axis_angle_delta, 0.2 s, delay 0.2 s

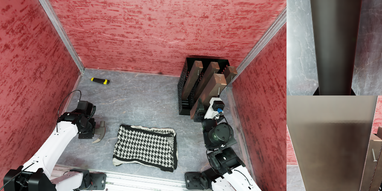R 302 -264 315, 100 -9 -1, -9 -100 2, 35. L 236 295 103, 12 8 -99, 99 0 12, 28. Camera 6 5 853, 52 0 -85, -1 -100 -1

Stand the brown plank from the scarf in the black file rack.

right position: 0.0 0.1 0.3; rotation: 0.19 -0.65 0.73 0.5; gripper: 0.0
left position: -2.9 1.2 -0.7; rotation: 0.43 0.87 0.24 8.1; gripper: 0.0
